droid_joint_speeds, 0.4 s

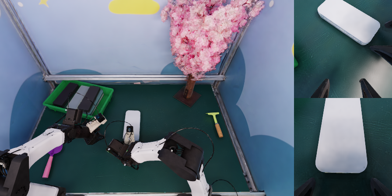R joints 66 112 63 -17 40 56, 275 12 31, 70 -1 -71, -3 -100 -1, 92. L joints -11 81 44 -22 27 35, 303 168 94, 37 -53 -76, -81 -59 2, 51. Camera -132 -54 891, 65 -2 -76, -1 -100 2

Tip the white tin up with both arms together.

[0.00, 0.00, 0.00, 0.00, 0.00, 0.00, 0.00, -0.01, 0.00, -0.01, 0.01, -0.01, 0.00, 0.45]
